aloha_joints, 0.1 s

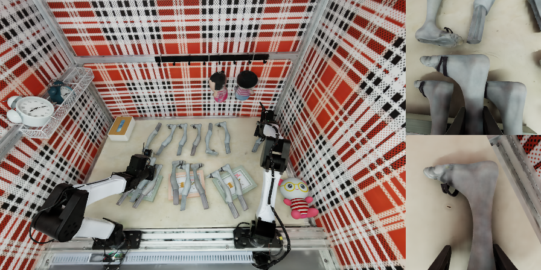R joints -14 143 117 -34 2 10, 580 -458 15, 47 -17 -87, -40 -92 -4, 50. L joints -20 82 30 1 -10 -4, 329 214 45, 65 -5 -76, -17 -98 -9, 17. Camera -128 -83 876, 64 1 -77, -1 -100 -2
[-0.341, 1.424, 0.529, 0.015, -0.180, -0.078, 0.18, -0.237, 2.498, 2.046, -0.590, 0.033, 0.169, 0.53]

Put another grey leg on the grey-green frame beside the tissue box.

[-0.339, 1.426, 0.531, 0.017, -0.185, -0.075, 0.00, -0.240, 2.508, 2.061, -0.554, 0.088, 0.177, 0.51]
